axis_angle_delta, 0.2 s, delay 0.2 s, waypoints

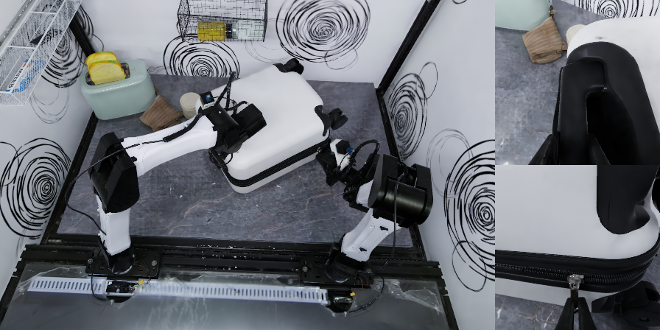R 337 -274 97, 72 66 -22, 67 -74 -3, 6. L 353 70 197, 66 36 -65, 47 -88 0, 30. Camera -176 -43 894, 51 0 -86, 3 -100 2

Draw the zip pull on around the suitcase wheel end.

right position: 1.4 -2.2 0.5; rotation: 0.95 -0.25 0.18 0.6; gripper: 0.0
left position: 0.1 0.0 0.0; rotation: 0.06 -0.66 0.75 0.3; gripper: 2.5
